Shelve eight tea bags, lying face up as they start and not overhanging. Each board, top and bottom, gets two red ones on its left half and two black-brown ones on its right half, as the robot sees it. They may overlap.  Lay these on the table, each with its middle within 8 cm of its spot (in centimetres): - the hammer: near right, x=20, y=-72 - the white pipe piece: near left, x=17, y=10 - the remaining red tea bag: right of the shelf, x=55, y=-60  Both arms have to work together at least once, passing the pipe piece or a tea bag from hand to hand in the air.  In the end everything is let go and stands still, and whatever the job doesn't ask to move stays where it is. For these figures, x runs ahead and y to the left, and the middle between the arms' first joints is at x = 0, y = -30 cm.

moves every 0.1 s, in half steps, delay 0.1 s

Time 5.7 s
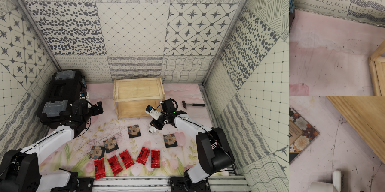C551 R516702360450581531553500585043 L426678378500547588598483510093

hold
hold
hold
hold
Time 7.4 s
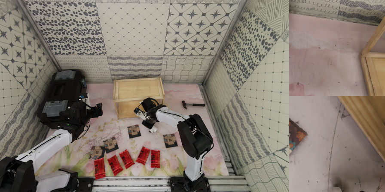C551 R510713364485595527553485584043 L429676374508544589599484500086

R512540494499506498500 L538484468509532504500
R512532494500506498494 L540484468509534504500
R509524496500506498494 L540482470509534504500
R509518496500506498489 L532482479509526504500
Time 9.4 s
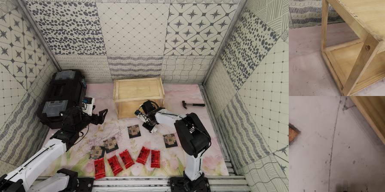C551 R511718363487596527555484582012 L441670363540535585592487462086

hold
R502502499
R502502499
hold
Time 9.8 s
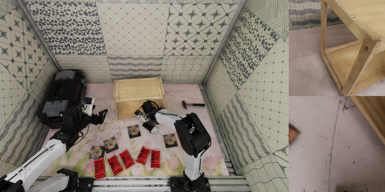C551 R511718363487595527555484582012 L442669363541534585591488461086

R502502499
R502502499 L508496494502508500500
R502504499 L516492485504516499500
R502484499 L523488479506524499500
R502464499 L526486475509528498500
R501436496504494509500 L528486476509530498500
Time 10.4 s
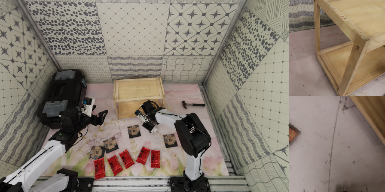C551 R511718363487595527555484582012 L443668361547532583588489455086

R495406497510488519500 L531488474509530498500
R487388493516482530500 L533486473509530498500
R480384489520476539500 L533486473509532498500
R474398480519472543500 L531486472509532498500
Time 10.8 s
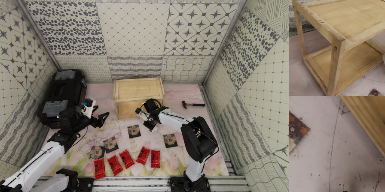C551 R511709362479593530553485583012 L447666358558528577581490443086

R468406480520470546500 L531486472509532498500
R459408480522468548500 L532486470507532496500
R457406482523468551500 L532486470507532496500
R455402483525468553500 L530486470507532496500
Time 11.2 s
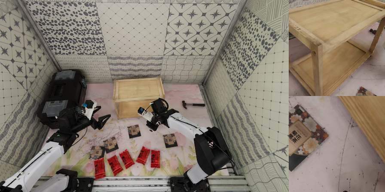C551 R510699357459586532547490588012 L451664354569524569572491431086

R455400483525468553500 L530488470507532496500
R455398481524468555500 L530488470507532496500
R456398479524468555500 L531488472507532496500
R456396477524468557500 L531490472505532495500
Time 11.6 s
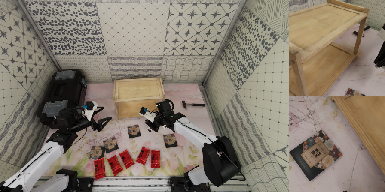C551 R506691353439572532540494592012 L454662350578519559561493421086

R456394477524468557500 L531492474505532495500
R458392476523468559500 L529490472506532493500
R461390474523470559500 L529488472506532493500
R463388473521470560500 L531488472506532493500
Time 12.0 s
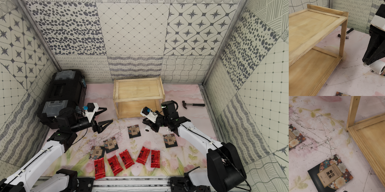C551 R502683350421554528531497595012 L458660346587515548549495413086

R464384471521470560500 L532490470503532495500
R466380471519472560500 L532488470503532495500
R468378468519472560500 L534484469504532493500
R471376466519472560500 L536482469504532493500
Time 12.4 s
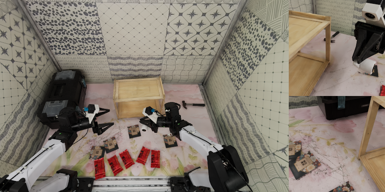C551 R497674346408532521522501598012 L461659342593511536537496407086

R473376465517474557500 L536480469504532491500
R475376465518474556500 L534478469504532491500
R479382466516476553500 L534478467504532491500
R478390464515476549500 L534478469502530492500
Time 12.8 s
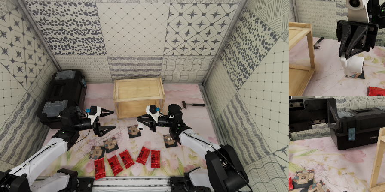C551 R494663343401508514514503599012 L466657338597506522523498403086

R482400463513480542500 L532480470499528494500
R485406466514484536500 L528482476497524493500
R490416471514486530500 L523482483497518495500
R493430476513490526500 L517484488497514495500
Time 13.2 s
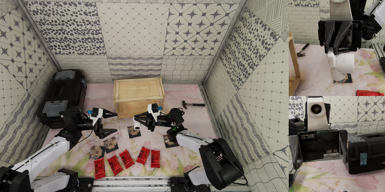C551 R491653339401489505505504600012 L470656333599503510510500401086

R494442480510492521500 L514488493497512497500
R496448483510494519500 L514490495496510499500
R495452485509496516500 L514492495494510499500
R496456489507496516500 L514490495496508499500
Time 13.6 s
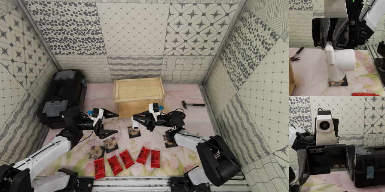C551 R490648337402481501500503600012 L471655331600501506506501400086

R496456491507498516500 L514490495494508499500
R497462495507500512500 L513492499494506499500
R499466498508502510500 L510494500494506499500
R500468500508502508500 L510496502494504501500
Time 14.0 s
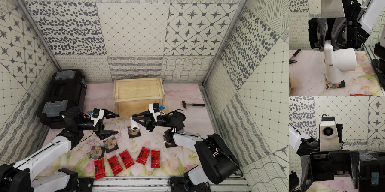C551 R489646335403477498498504600012 L472654330600500503503502400086

R500470502506502508500 L508496502494504501500
R500472502507502506500 L508496502494504501500
R500474502507504506500 L507498504494502501500
R498474501507504506500 L505498503494502501500
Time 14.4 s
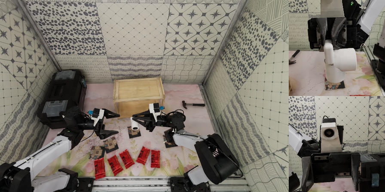C551 R489645335403477498497504600012 L472653330600500502502501400086

R500476502507502506500 L503500503
R500480500507502504500
R502486500505502503500
R502492499
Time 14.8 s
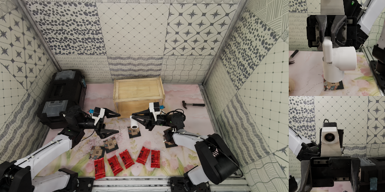C551 R489643336403475499498502600012 L473653331600500502502500400086

R500496498
hold
hold
hold
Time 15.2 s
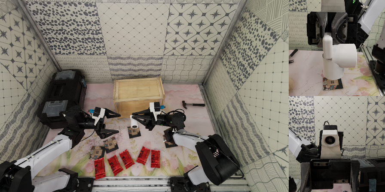C551 R489642336403474499499501600012 L473653331600500502502499400086

hold
L525500500
L549502499
L567502503
L565498513504492499500
L551492520506488499500
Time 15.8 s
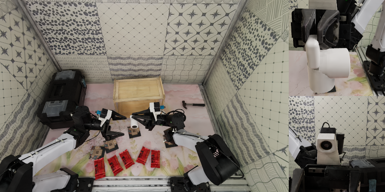C551 R489642335403474499499501600012 L481655328600501496496496400086

L541490520507488497500
L532490520507488497500
L529492517505490497500
L523492516505492497500
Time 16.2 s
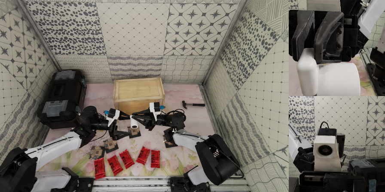C551 R489642335403474499499501600012 L489655329600502498498496400086

L519490515505492497500
L511490513507492496500
L512490511507494496500
L512490509505494497500
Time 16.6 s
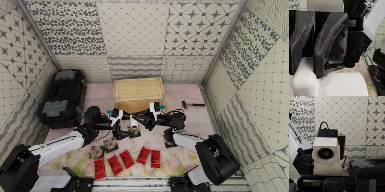C551 R489642335403474499499501600012 L492655330600502499499497400086

L516492510505494497500
L512490509505494497500
L508492510505494497500
L502492511505494497500
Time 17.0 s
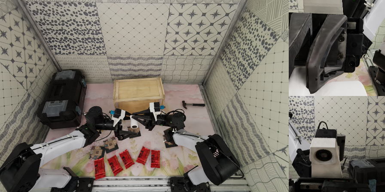C551 R489642335403474499499501600012 L494655329600502499499497400086

L502492511505494497494
L500490508505496497494
L500490508505496497489
L501492506505496497489
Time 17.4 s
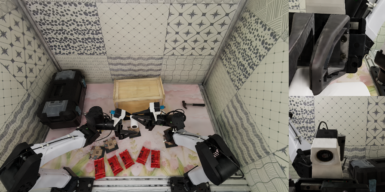C551 R489642335403474499499501600012 L494655330600502500500497400078

L499496504502498499489
L500498502502498499489
L500500500500500500489
L500502500500500500489
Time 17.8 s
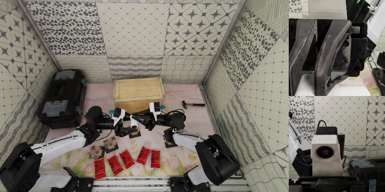C551 R489642335403474499499501600012 L494654331600501501501499400061

L500502500500500500489
L500502500500500500489
L500502500500500500489
L500502500500500500489
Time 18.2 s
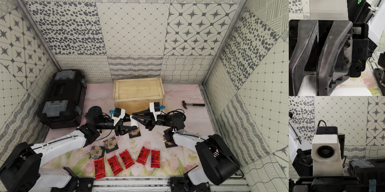C551 R489642335403474499499501600012 L494654331600501501501499400048

L500502500500500500494
L500502498500500500494
L500502498500500500494
L500502498500500500504
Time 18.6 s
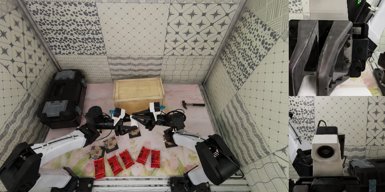C551 R489642335403474499499500600012 L494654331600500501501499400047

hold
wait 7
R500502500498500500531
R500500500498500500531
R500502500500500500518
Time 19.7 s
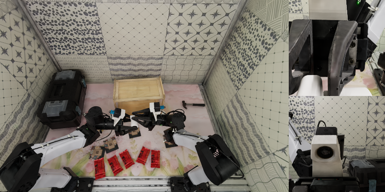C551 R489642335404474499499500600033 L494654330600500501501499400047

L497500503
L497500503
L497500503
L497500503
hold
R518502500
R537502500
R556504499499500496500 L475500500
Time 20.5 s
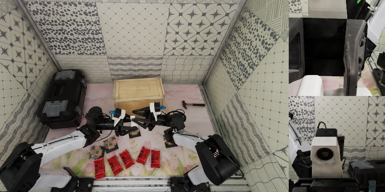C551 R490642335404473499499500600042 L494654330600500501501499400047

R569502496499500494500 L452500501
R568508489499506487540 L429502496499500506500
R563520484498512481540 L419496485502504509500
R553534484495514476531 L422500474503506515500
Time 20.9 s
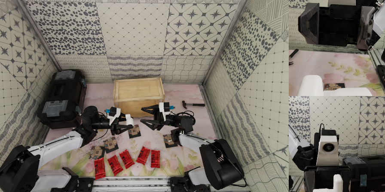C551 R501642336403475505506499600071 L487655333600502506506498400047

R543548492494516474512 L427516469499506520500
R533564501488518473506 L436530467494508525500
R528574504484520474500 L441530470494506525500
R526576504482520473500 L443524470496506526500
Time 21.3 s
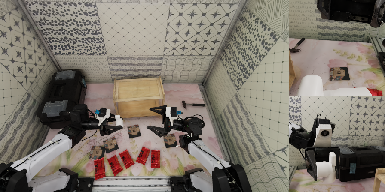C551 R508644333402484515516495599092 L474658333599512509509499400047

R526576504482524473500 L444524466496506526500
R527580506480528473500 L441526462496506526500
R530584505478532470500 L440528459496506528500
R532590505476534470500 L434532456495506530500
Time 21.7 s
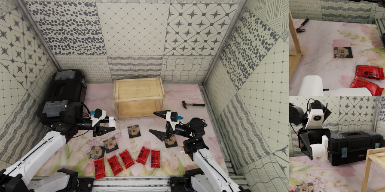C551 R512650332404495527527496596092 L465662332596527512512500401047

R532592505476534470500 L430536457494504534500
R534592504474536469500 L428546458491502537500
R534590502474536469500 L426550456489502540500
R535586500474536469500 L427548454487502540500
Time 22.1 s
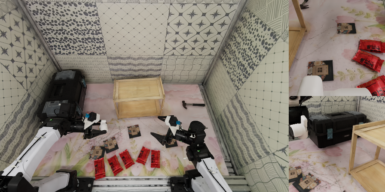C551 R517659332411509544544497590092 L453668331589543515516502401047

R535584498474534471500 L424544456486502542500
R534582496472534471500 L424544456486500542500
R536582496471534473500 L426544458486500542500
R536578494471534473500 L425542460484500541500
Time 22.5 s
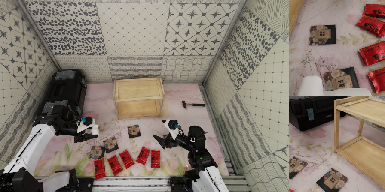C551 R521668332422524558559498581092 L440677328576562517519502402047

R541576493473536475500 L425540462484498541500
R541574493471536477500 L424540464482498541500
R543572494470538479500 L424540464482496541500
R545570494470540481500 L424540464481496539500
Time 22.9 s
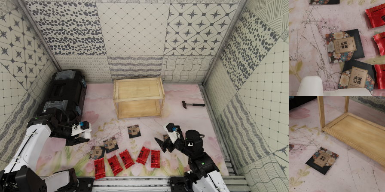C551 R526677330436539566571497571092 L427684326560579517523503403047

R545568494472540481500 L424542464481496539500
R546568494471540483500 L425544462479496538500
R546566494471540483500 L427546462477496536500
R549566493471542485500 L426548464477494536500
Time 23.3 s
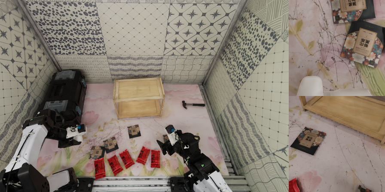C551 R531685329451553570581498558092 L414690324540590515527504404047

R547568491468540486500 L424550466480494534500
R549570491468542488500 L423548468480494534500
R550570489468540488500 L425546468482496533500
R535550490477528493500 L450532476484498523500
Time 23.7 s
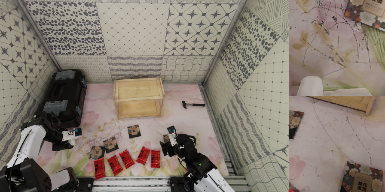C551 R537694328469565569591499542092 L401698321522597509532502405047

R531546491481526495500 L456528475487500520500
R529542490482522496500 L460526478488500516500
R527544490481522495500 L460526476487498513500
R523536491484518498500 L472522477488498509500
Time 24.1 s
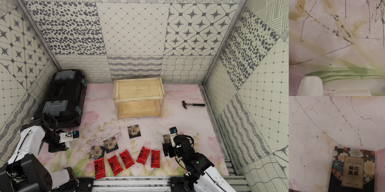C551 R541701327479572566595499531092 L392702320509599506534503406047

R518530492486516499500 L478518479488500507500
R518526494488514499500 L484514480491500504500
R516524493490512500500 L487514478489500502500
R516524493490510500500 L490514479489500502500
